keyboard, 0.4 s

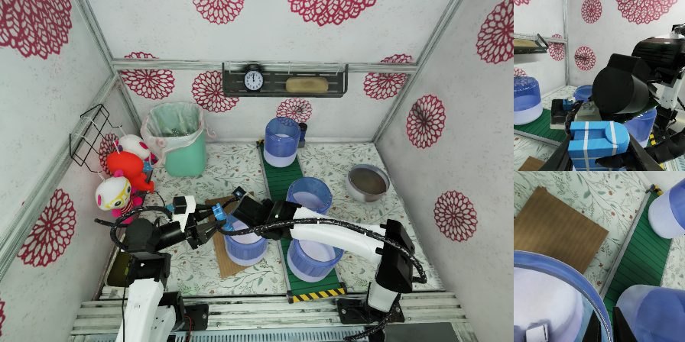R 28 703 391, -8 74 66, 70 -43 57, 9. L -89 577 305, 92 -6 39, 38 -8 -92, 45. Camera 888, 2 78 62, 100 -2 0

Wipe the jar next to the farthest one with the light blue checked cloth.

R> x9 L> d27 f41 s10 i1 e3 x45
